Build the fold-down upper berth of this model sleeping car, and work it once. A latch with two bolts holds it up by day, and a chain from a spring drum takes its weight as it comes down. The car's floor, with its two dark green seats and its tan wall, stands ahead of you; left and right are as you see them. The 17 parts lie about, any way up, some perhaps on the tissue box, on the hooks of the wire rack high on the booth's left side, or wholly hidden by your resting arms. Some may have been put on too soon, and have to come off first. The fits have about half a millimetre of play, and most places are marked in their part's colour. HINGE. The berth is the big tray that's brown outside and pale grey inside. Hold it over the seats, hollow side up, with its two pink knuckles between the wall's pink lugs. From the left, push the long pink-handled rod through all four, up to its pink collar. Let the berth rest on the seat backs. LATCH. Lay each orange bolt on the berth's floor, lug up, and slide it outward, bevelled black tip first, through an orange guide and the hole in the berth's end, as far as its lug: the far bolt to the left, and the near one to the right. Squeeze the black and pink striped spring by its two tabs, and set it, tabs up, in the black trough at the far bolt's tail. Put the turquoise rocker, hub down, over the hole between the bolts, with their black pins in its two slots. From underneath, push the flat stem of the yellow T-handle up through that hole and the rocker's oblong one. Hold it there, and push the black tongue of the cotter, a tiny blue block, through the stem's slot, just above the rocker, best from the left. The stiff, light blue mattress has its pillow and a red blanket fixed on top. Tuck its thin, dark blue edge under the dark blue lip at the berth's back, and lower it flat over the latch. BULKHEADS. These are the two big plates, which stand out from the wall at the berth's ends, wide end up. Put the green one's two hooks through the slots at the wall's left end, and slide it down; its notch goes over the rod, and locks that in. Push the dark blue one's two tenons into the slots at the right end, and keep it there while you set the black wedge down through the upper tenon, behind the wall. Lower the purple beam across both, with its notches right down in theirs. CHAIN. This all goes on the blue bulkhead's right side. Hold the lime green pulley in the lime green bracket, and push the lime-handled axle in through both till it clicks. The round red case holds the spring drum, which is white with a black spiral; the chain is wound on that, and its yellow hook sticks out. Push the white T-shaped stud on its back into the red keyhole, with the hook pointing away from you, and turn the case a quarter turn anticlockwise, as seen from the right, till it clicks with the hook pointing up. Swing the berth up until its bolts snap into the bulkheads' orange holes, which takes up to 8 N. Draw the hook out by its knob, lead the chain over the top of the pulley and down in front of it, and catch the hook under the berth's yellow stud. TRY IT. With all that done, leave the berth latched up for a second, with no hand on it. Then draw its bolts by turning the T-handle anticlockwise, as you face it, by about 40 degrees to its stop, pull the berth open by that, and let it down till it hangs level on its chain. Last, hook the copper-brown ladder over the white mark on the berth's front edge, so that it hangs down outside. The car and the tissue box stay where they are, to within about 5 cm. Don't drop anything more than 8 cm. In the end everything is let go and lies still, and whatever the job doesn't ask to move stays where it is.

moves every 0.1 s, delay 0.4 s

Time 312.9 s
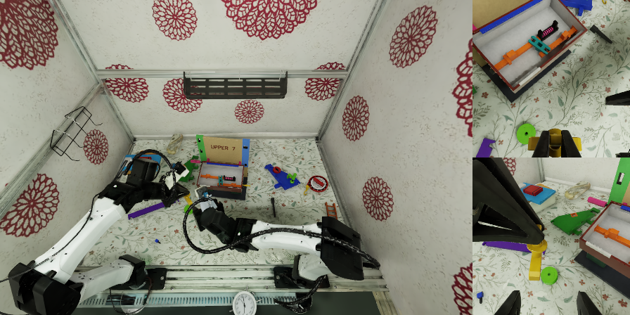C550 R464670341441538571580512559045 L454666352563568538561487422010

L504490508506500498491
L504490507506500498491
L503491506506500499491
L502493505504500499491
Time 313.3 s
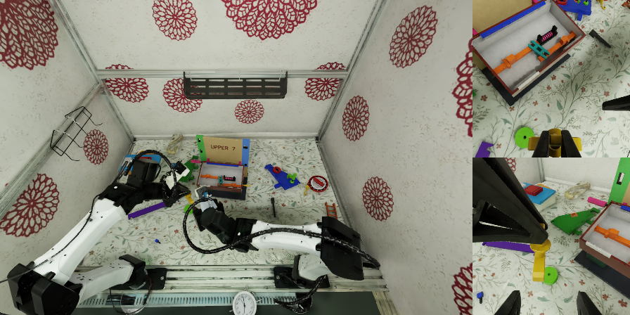C550 R464670341441538571580512559045 L454665352563567539562487423010

L501495503503500499491
L500497501
hold
hold
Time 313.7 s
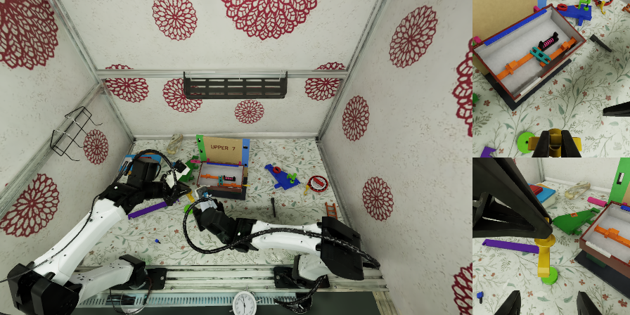C550 R464670341441538571580512559045 L455664354564564542562489422010

hold
hold
hold
R494503504500501500500
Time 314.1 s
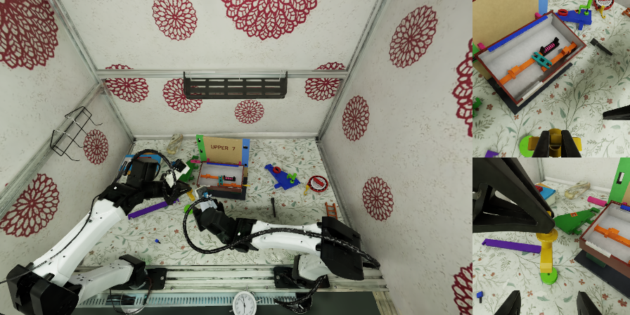C550 R464670341441538571580512559045 L455663354565563543562490422010

R489506508
R489506508
R490506510
R491502510500501503500
R491498510501501504500
R493499511501502503500
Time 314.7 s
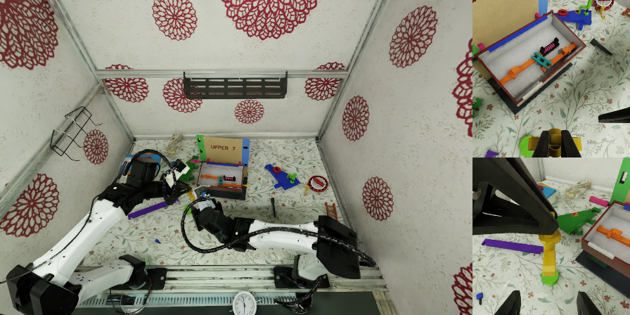C550 R462671342442539571580511559045 L455663354565563543562490422010

R495499512501502503500
R495499512501502503500
R495500512
R495500512
